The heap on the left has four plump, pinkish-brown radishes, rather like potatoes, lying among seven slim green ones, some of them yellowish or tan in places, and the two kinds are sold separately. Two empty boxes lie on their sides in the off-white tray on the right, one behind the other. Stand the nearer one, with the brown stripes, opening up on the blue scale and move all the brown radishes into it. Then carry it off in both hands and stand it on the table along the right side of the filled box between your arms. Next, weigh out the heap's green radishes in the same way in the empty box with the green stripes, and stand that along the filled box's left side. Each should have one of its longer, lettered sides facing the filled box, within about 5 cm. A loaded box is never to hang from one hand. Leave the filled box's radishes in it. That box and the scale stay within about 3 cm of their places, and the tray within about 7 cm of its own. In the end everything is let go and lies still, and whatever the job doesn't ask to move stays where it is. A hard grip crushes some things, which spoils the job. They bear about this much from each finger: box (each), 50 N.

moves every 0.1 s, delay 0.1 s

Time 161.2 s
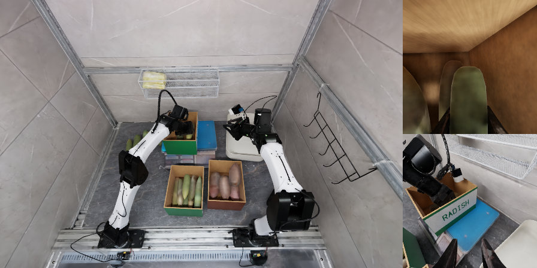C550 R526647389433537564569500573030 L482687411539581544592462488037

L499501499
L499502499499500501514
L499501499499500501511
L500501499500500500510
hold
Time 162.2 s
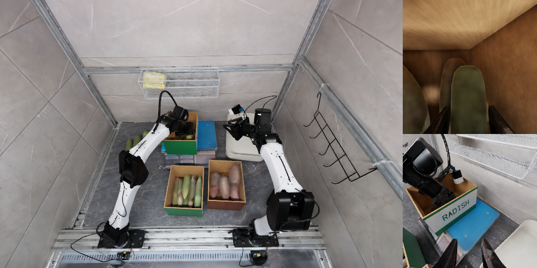C550 R526647389433537564569500573030 L482689410539582543592463488048

L487436492514497499500
L483417491519496498500
L481406492523495498500
L469412497521491498500
L458424501517488499500
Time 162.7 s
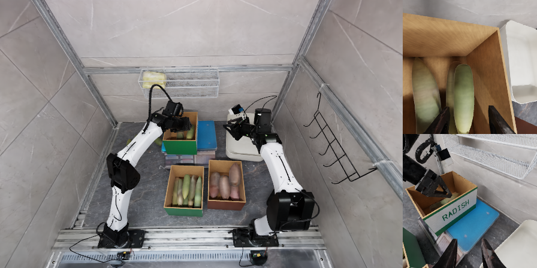C550 R526647389433537564569500573030 L476665407539572557591462486048

L442455508508483501500
L428480515501479501500
L419497519496475501507
L418503517494475500507
L425511513492476500506
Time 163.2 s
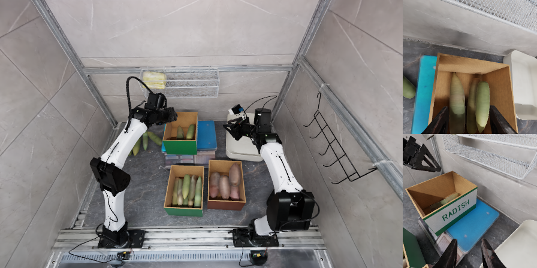C550 R526647389433537564569500573030 L455657412526570566592462503052

L430518512490477500500
L437532512488477501500
L443546514486478502500
L453563512484479504500
L460571511483481504500
